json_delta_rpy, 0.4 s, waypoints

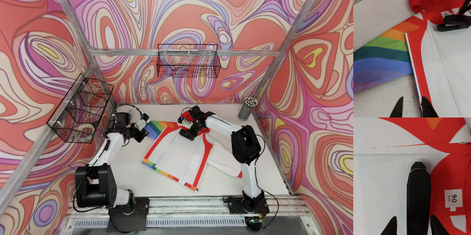R 405 -22 67, 17 34 -93, 86 -50 -3, 38. L 355 238 167, 51 -47 -72, -67 -74 1, 20. Camera -126 66 878, 64 -1 -77, -1 -100 0

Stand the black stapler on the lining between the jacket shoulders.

{"right": {"position": {"x": -67.3, "y": -18.4, "z": 66.2}, "rotation": {"roll": 1.0, "pitch": -1.3, "yaw": 0.0}}, "left": {"position": {"x": 0.1, "y": -0.1, "z": 0.1}, "rotation": {"roll": -0.1, "pitch": -0.1, "yaw": 0.0}}}
